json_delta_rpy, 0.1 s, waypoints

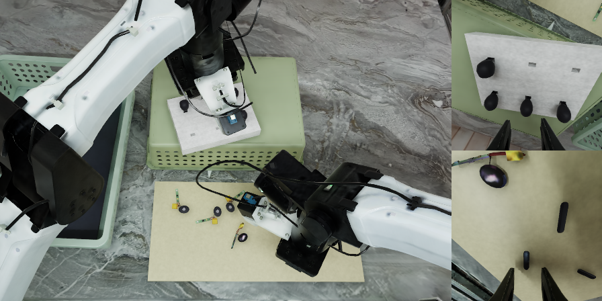R 154 -154 26, 0 -1 -100, 85 -52 0, 30. L 387 -5 148, 11 -9 -99, -37 92 -13, 31. Camera 4 9 712, 43 -6 -90, -3 -100 6

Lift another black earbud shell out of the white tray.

{"right": {"position": {"x": -0.2, "y": -0.4, "z": -0.4}, "rotation": {"roll": -0.1, "pitch": 0.1, "yaw": -0.3}}, "left": {"position": {"x": 3.0, "y": -1.7, "z": -15.5}, "rotation": {"roll": 0.1, "pitch": -0.1, "yaw": 0.0}, "grip": 0.35}}
